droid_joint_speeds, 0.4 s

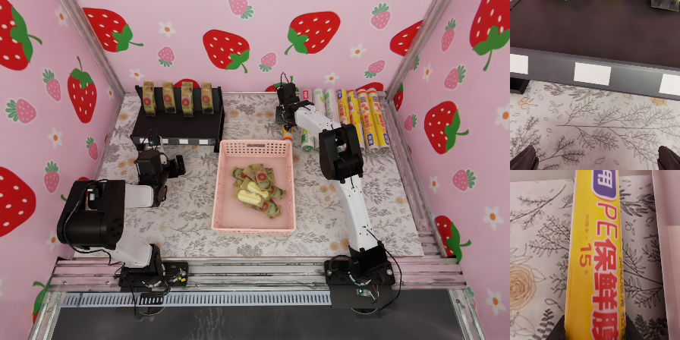R joints 21 146 120 -28 15 19, 601 -131 25, 63 -4 -78, -8 -100 -1, 39. L joints -1 89 25 34 -6 -4, 378 318 61, 85 9 -52, 11 -99 1, 94. Camera -167 -3 889, 51 1 -86, -1 -100 -1

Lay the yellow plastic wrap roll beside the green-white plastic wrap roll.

[0.00, -0.01, 0.00, 0.00, 0.01, 0.00, 0.64, 0.00, 0.00, 0.00, 0.00, 0.00, 0.00, 0.00]
